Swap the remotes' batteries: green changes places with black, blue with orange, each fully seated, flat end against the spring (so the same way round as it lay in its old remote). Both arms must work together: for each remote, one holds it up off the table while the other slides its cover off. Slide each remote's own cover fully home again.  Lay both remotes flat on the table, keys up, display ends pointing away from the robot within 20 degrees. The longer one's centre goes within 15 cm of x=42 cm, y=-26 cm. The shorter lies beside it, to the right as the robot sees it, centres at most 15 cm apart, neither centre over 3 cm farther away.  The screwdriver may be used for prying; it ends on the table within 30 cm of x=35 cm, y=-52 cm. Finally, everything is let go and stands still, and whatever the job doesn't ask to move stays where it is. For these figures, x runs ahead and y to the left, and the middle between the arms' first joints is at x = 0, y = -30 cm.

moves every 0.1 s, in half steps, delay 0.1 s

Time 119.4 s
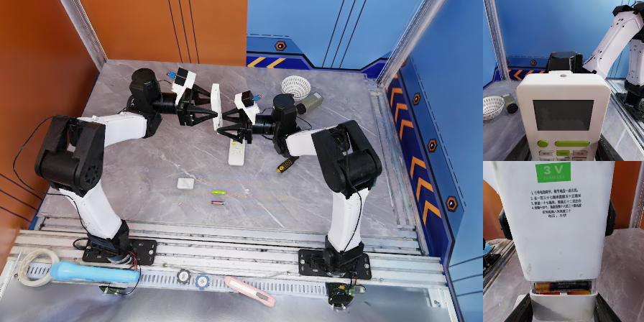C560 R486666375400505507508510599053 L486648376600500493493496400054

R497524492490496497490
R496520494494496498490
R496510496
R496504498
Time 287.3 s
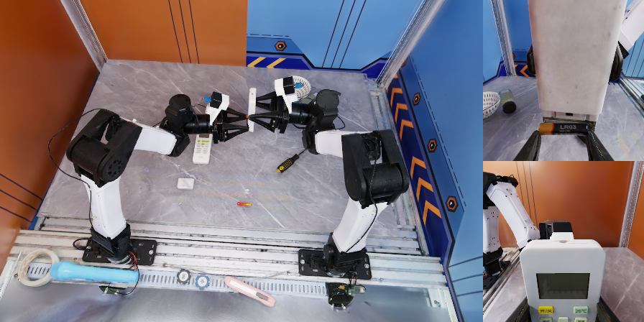C560 R508648373400494506506502600052 L507664374600500505505498400042

hold
L500492500
L500488500
L500488502
L500492502
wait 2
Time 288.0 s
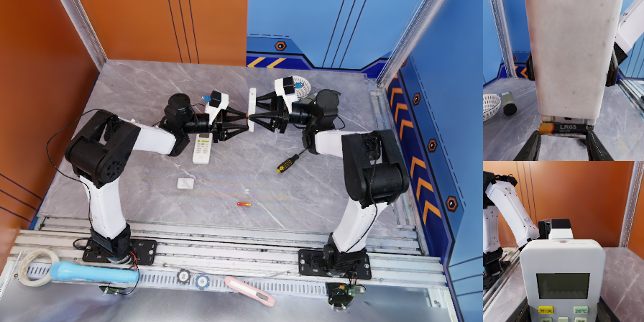C560 R508648373400494506506502600052 L506662374600500505505499400042

hold
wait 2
L500496502
L500496502
L500496502
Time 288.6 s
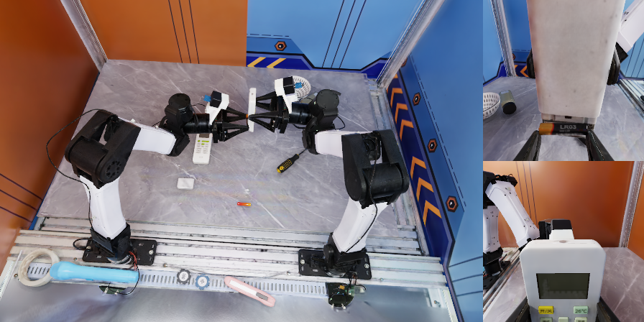C560 R508648373400494506506502600052 L506663374600500505505498400042

L500496502
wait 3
L504502502
L510506501
L508506501
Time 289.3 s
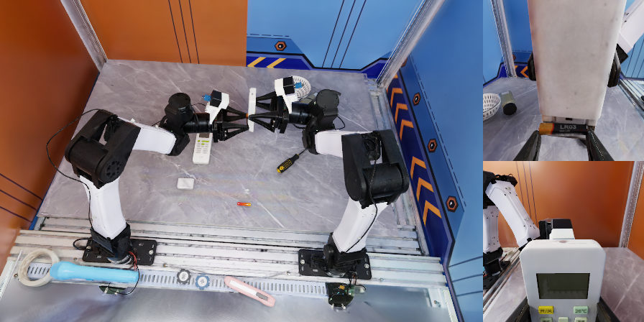C560 R508648373400494506506501600052 L507662374600500505505498400042

L508506499
L508506495
L507504489
L507504485
L507504480
L506504472
L504504464
